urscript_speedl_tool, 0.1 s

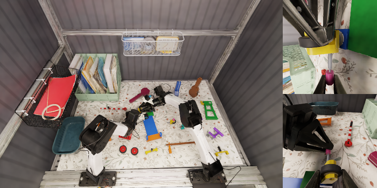R 0 849 541, -91 28 -29, -30 3 95, 33. L -70 860 507, -2 55 83, 12 83 -55, 11. Camera 894, 0 78 63, 100 0 0

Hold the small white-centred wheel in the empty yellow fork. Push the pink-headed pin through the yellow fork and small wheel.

speedl(in_tool([-0.006, 0.003, -0.010, 0.00, 0.00, 0.00]), a=5) # right
rq_move(255) # right
speedl(in_tool([0.000, 0.000, 0.000, 0.00, 0.00, 0.00]), a=5) # left
rq_move(255) # left
